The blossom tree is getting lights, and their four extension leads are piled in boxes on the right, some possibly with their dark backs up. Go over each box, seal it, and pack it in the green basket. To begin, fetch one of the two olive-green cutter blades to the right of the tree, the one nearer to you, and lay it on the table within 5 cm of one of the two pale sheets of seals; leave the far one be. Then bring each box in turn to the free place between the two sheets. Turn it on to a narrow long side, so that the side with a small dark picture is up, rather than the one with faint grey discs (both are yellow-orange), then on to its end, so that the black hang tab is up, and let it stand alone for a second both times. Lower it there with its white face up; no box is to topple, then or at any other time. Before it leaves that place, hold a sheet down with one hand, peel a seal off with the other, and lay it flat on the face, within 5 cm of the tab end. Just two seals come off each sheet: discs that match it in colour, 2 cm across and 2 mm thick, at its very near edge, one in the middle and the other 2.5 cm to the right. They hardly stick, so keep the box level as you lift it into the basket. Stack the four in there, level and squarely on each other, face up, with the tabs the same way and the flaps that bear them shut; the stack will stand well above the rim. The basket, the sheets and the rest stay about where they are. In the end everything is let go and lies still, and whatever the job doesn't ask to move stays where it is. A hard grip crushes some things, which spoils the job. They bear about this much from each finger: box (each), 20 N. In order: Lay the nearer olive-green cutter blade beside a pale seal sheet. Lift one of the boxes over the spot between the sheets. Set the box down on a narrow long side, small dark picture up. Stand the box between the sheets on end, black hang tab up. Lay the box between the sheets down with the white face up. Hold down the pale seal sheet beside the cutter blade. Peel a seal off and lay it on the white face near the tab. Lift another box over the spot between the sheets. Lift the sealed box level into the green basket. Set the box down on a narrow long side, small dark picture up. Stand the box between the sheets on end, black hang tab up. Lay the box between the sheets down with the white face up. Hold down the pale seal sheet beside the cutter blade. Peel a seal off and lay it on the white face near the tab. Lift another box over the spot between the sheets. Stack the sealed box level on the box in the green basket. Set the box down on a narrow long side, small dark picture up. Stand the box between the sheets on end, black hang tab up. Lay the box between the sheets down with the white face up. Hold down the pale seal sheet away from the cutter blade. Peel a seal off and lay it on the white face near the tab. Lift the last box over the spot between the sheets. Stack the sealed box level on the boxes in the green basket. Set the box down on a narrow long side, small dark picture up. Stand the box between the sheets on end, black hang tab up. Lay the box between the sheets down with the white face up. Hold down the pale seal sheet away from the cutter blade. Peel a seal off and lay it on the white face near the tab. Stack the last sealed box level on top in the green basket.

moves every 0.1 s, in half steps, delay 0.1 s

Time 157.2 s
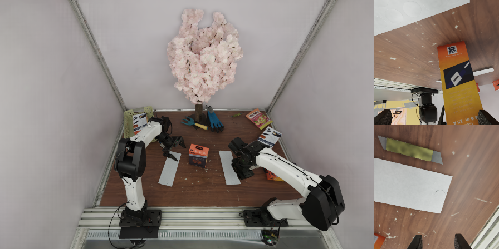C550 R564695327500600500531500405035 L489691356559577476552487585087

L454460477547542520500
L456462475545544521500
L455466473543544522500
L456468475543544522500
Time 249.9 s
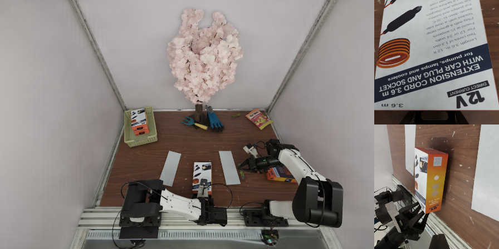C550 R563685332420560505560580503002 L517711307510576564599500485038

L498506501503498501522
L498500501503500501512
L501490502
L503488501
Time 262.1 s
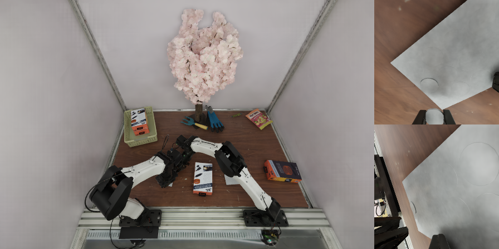C550 R475717336444559442539581544002 L471713322498600495577504563018

R501494504502500499500 L510470511506500494500
R499482504505500503500 L511474513508500493500
R497474505506500504500 L511478515509500491500
R496466506506500504500 L514478516509500491500
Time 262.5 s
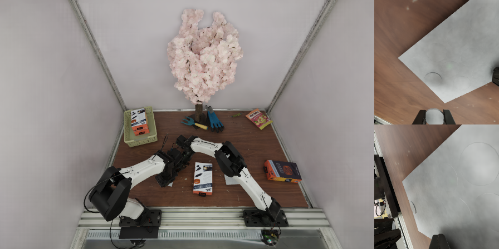C550 R475717336444559442539581544002 L470711321497600494577506563018

R496460506506500506500 L515478518509498491500
R494454506507500508500 L515480518509498491500
R492448507507500508500 L514482516509500491500
R492444507508500510500 L512488511506500494500
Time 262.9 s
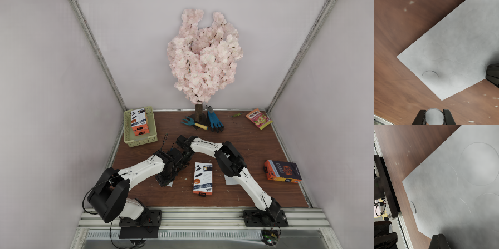C550 R475717336444559442539581544002 L471710322499600496578503563018

R490438508508500512500 L508494506
R489438506508500512500 L506500504
R489436506508500512500 L503500503
R491436505506500513500 L503502503
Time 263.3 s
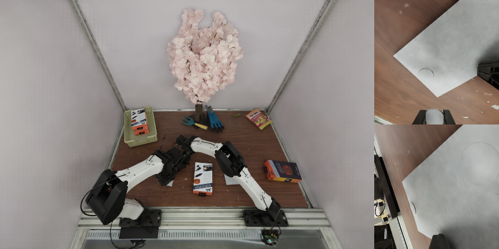C550 R475717337444560443540580545002 L472708323500600499578501563018

R491438503506500513500
R491438503504500513500
R490438501504500513500
R490438501504500511500
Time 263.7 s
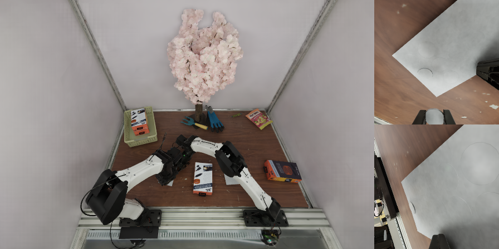C550 R476717337444561444540579546002 L472708323501600499578500563018

R489440499502498512500
R489442497500498513500
R489452499498500513500
R489464497497500511500
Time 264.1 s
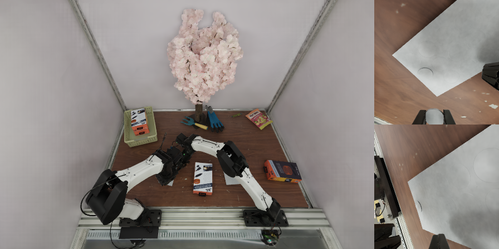C550 R475713338443562446539578549002 L472708323501600499578500563018

R492480496496500508500
R496494495
hold
R500504500
